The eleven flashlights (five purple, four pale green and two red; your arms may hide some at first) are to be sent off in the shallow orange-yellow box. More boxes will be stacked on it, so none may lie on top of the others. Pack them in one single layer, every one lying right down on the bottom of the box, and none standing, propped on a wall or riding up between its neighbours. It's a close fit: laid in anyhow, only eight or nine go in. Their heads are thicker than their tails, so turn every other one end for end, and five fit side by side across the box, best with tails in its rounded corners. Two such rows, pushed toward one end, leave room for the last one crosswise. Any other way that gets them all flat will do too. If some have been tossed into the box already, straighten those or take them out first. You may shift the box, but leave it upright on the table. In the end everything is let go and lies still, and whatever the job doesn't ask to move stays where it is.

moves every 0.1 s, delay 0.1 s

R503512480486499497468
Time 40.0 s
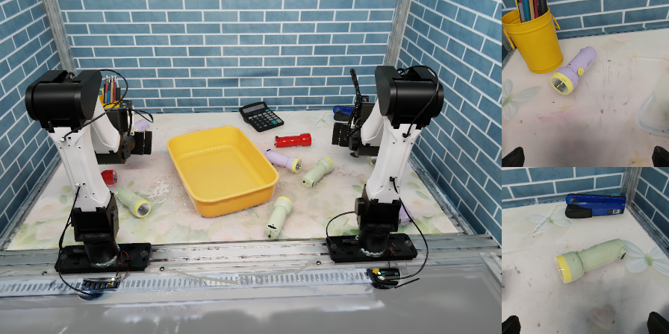C535 R577641502513539591599500486094 L407642492486538592599513510094

R506524459473498494468
R509524427458495490483
R513523404448493487500
R514518393443491487500
R514516388440489487500
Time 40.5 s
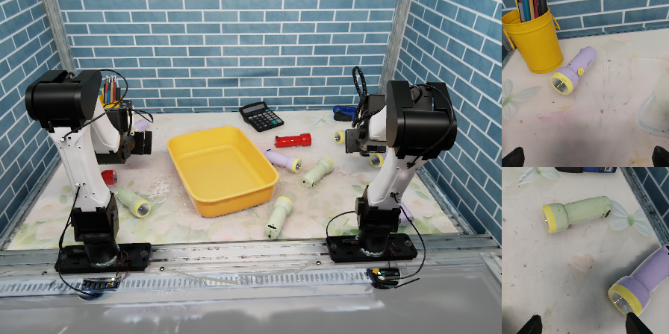C535 R581642485517563576599487489062 L407642492486538592599513510094

R515517385438488488500
R516514385438487490500
R515511398445488492500
R513506412453490494500
R508504434465492497500
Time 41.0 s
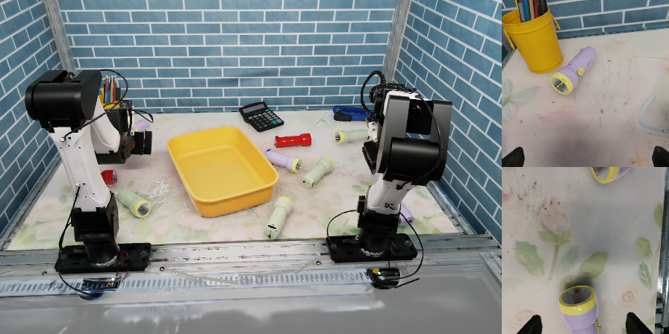C535 R589643449522594524596474514062 L407642492486538592599513510094

R506502452475494498500
R503500470484496499500
R502498482490497499500
R501497489494498499500
R501496492496499499500
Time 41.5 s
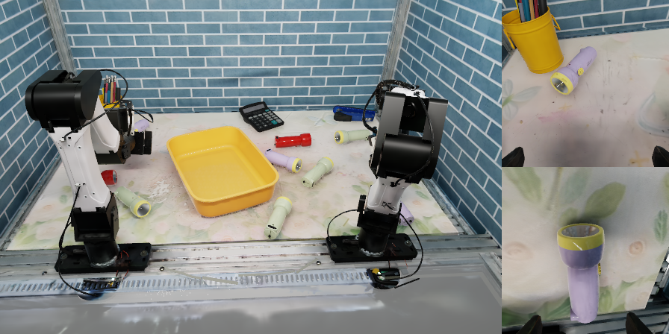C535 R590645439522597508595477522062 L407642492486538592599513510094

R501496493496499499500
R501496494497499499500
R501497495
R501498496
R501499498
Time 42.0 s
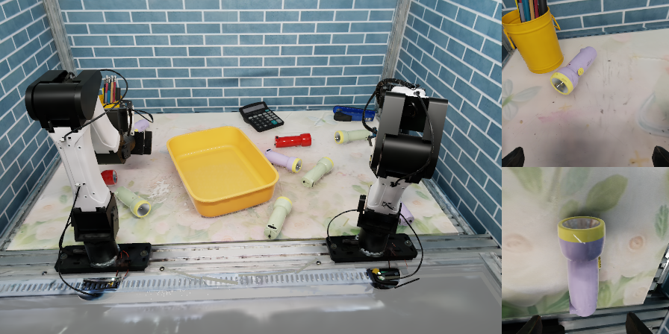C535 R590644437523597505594477524062 L407642492486538592599513510094

hold
hold
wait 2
R504511501
R508523502502498500500
R510535499
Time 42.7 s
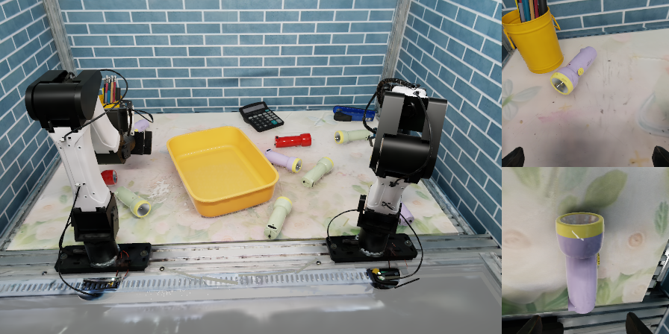C535 R592645437524597505594476523062 L407642492486538592599513510094

R508544497500498500500
R505538500
R504532503501498501500
R503523505
R502518504
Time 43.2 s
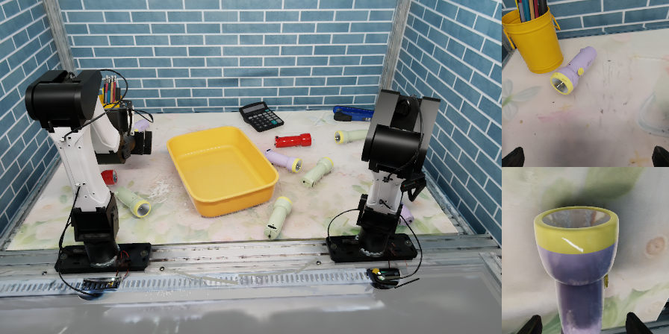C535 R595657435524597503594476524062 L407642492486538592599513510094

R499513503
R498510501
R496509499
R495510498
R495510497499500503500
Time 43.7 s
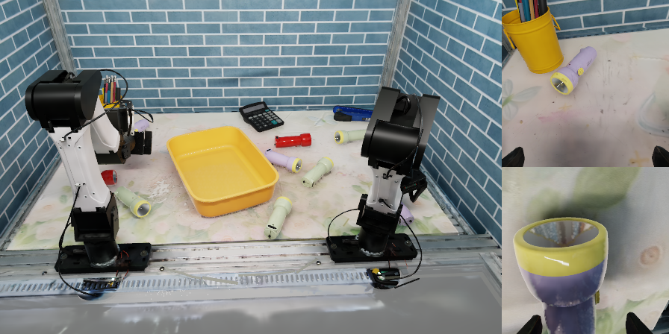C535 R596658436526596506593474524062 L407642492486538592599513510094

R494510497499500503500
R495508497
R496504499
R498502500
hold
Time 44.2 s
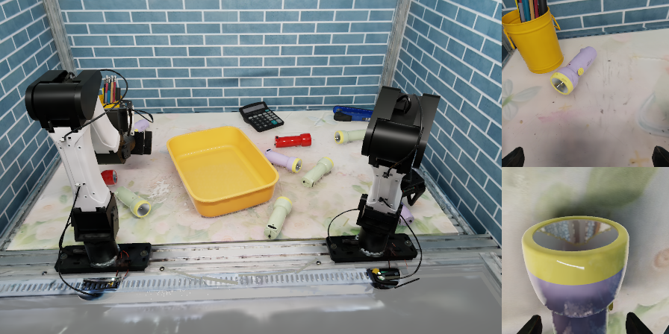C535 R595660435524597505594476525062 L407642492486538592599513510094

hold
hold
hold
R500500500500500500460 L493510495486497496500
R500500500500500500460 L486520489473495492500
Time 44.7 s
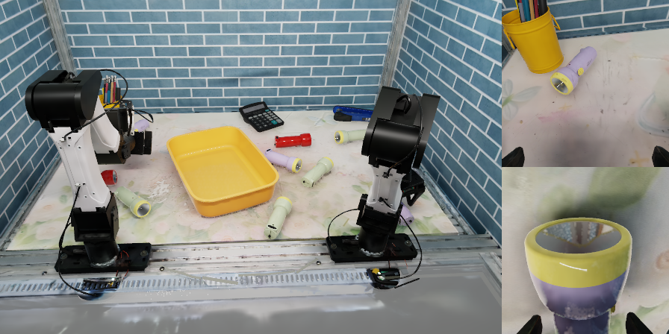C535 R595661435523597505594476525043 L407643492486540591599513510094

R496487494497501501460 L471514489461489487468
R492475489494501503465 L458508488454483484468
R486450499495503502465 L450508486449477483482
R482430511498506501465 L450516480444474484500
R470429532500506501490 L451526475440472486500
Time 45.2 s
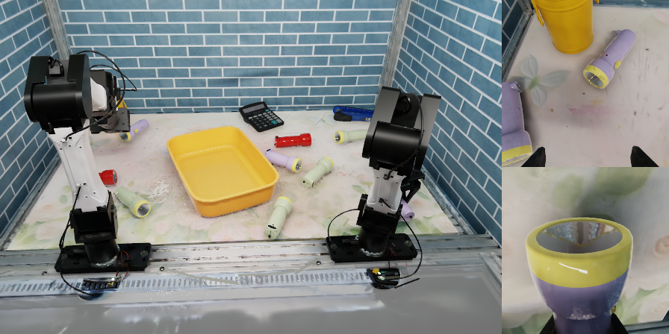C535 R592650437521598503594479526036 L390636500478573565596505527063

R460439540499507502490 L451525471440470489500
R440461534496506504490 L454516475448472494500
R429472526496506505490 L458509478455474497500
R419480514497506505490 L470506481467481499500
R416484510498506506490 L478505486477486500500
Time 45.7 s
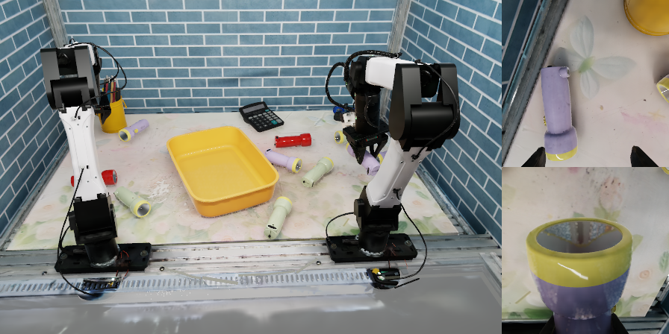C535 R567633454516599504593484532036 L370638509473595517585515551063

R414489505498505506490 L490506477482491500500
R414492502498504506490 L495504476486494500500
R413493501498504506490 L497505476489496500500
R413494501498503506490 L497505481491497501500
R413494501498502505490 L496504485493498501500
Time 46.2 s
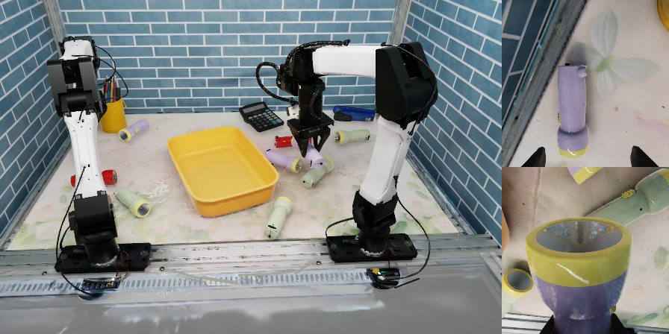C535 R530632456508600501592492538036 L369639507473596506582520553063

R414495501498501505490 L496504486494498501500
R423495501498500504490 L496504489495498501500
R432495500499500504490 L497504492496498500500
R452495499499500502490 L498504495497499500500
R468494499500500501490 L500504498
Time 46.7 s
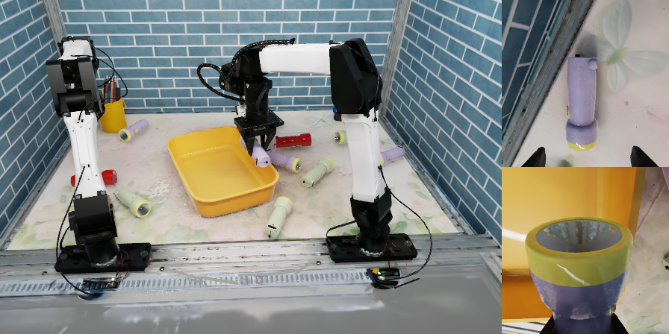C535 R498633458501600499591499542036 L367639503472596501581523554063

R485495498 L500502501
R495495499
R499496498
R499496499 L500499502
R498496499 L500499502
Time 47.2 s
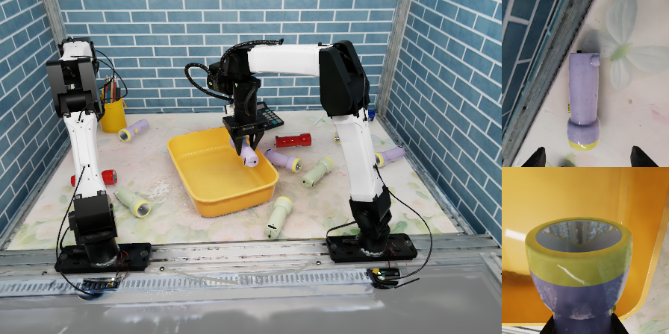C535 R495632457501600499591500542036 L367640503472596500581524554063

R498496499 L500498502
R498497499 L500498502
L500499502
hold
hold
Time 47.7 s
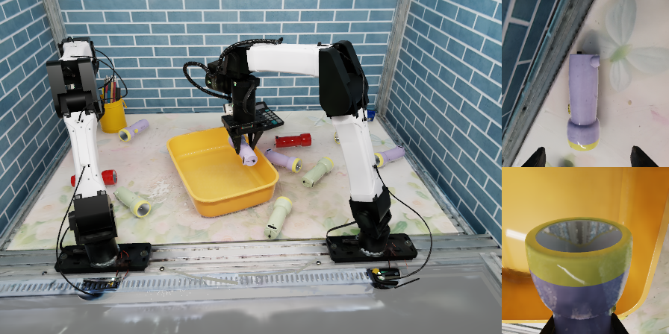C535 R494631457501600499591500542036 L367640503472596500581524554063

hold
hold
R500499502
hold
hold
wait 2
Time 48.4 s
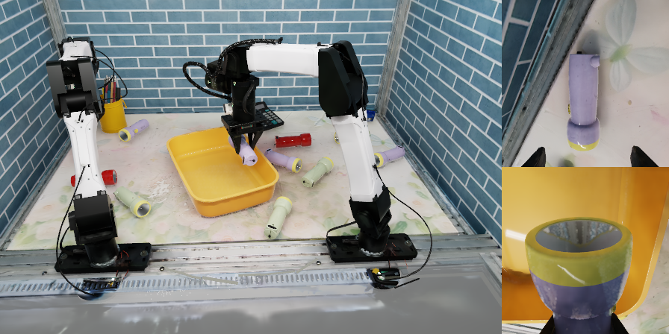C535 R494631457501600499591499541036 L367640503472596500581524554063

hold
R510513506504500493490 L494515502
R519526511508500485490 L488530504
R524541511509500481490 L483546502498501499500
R524552510508500481490 L479556499497500498500
R518551508506500487490 L483550498497500498500
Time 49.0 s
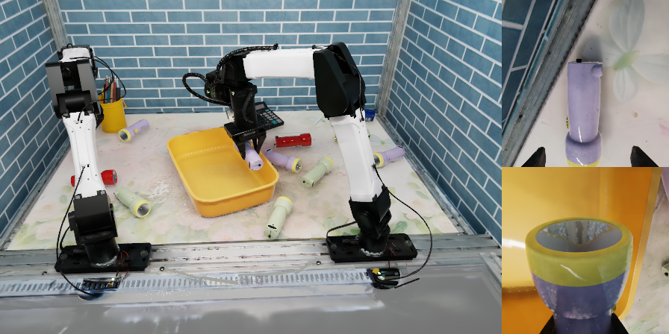C535 R499638459514599504590485541036 L364647503472596499581524554063

R512544509505501493490 L488539499
R507534508504501498490 L494523502
R504528506504501500490 L497513503
R505525505 L498506503
R505524504 L499506500
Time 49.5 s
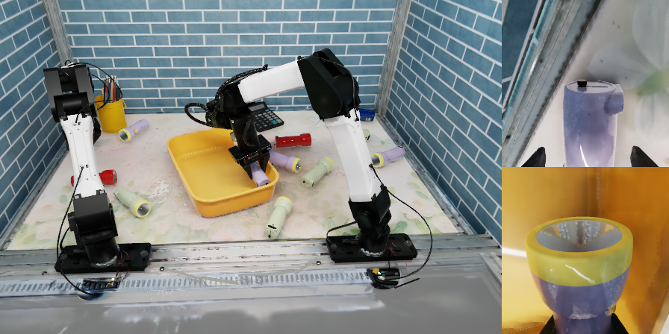C535 R503653460523597508588476541036 L360659503472596497580525554063

R505521504 L501506497
R504518503 L501506496
R505513502 L501506496
R505509501 L501505496
R506506500 L501505497
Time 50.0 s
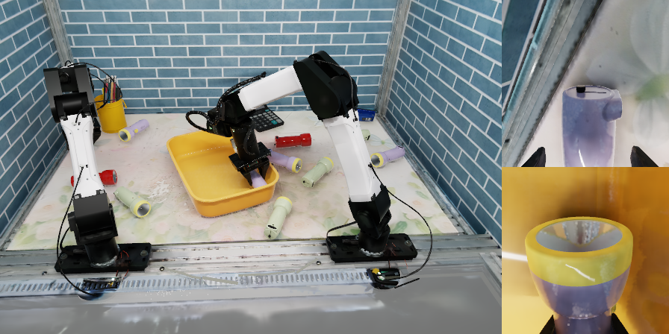C535 R502658460522597509588476541036 L360659504472596498581525554063

R507505500 L502504497
R507505500 L501501499
R508505500
R506504500
R504502500
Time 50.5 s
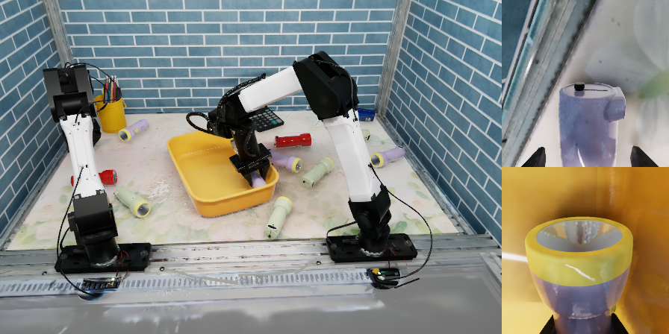C535 R503659460522597509588476541036 L360661503473596497581524553063

R502501501
hold
hold
hold
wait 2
R500500500499500500514 L499499501501500501460
